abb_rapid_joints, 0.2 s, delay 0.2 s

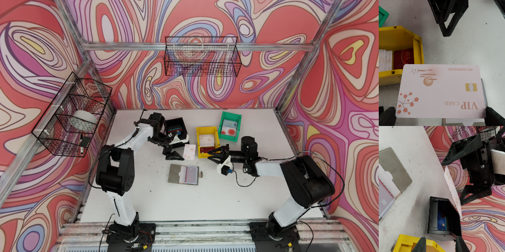R joints 19 96 35 39 -60 -87, 299 -45 137, 16 97 -17, 40 9 91, 30. L joints -15 107 82 -58 53 80, 323 87 146, -11 -79 -61, -99 13 2, 85. Camera -130 61 878, 64 -1 -77, -1 -100 0
T_ROB_R: MoveAbsJ [19.4,96.2,35.3,38.6,-60.1,-86.8], vmax, fine, tool0;
T_ROB_R: g_MoveTo 30.4;
T_ROB_L: MoveAbsJ [-14.7,106.6,81.7,-58.0,52.7,79.9], vmax, fine, tool0;
T_ROB_L: g_MoveTo 84.7;

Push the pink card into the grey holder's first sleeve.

T_ROB_R: MoveAbsJ [21.5,91.7,34.1,24.2,-56.9,-71.5], vmax, fine, tool0;
T_ROB_R: g_MoveTo 39.6;
T_ROB_L: MoveAbsJ [-8.2,104.9,75.8,-64.8,46.5,94.3], vmax, fine, tool0;
T_ROB_L: g_MoveTo 78.9;
